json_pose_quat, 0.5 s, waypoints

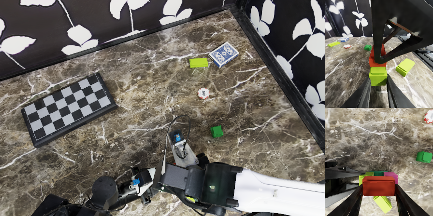R 217 -94 88, 41 1 -91, 3 -100 1, 63. L 220 -43 43, 4 -99 -16, -100 -4 2, 31. Camera 137 -8 759, 37 -13 -92, -36 -93 -1
{"right": {"position": [0.217, -0.094, 0.088], "rotation": [0.000, 0.977, 0.014, 0.211], "gripper": 0.063}, "left": {"position": [0.220, -0.043, 0.043], "rotation": [0.454, 0.553, -0.522, 0.465], "gripper": 0.031}}

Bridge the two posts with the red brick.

{"right": {"position": [0.210, -0.096, 0.073], "rotation": [0.008, 0.982, 0.026, 0.188], "gripper": 0.051}, "left": {"gripper": 0.022}}
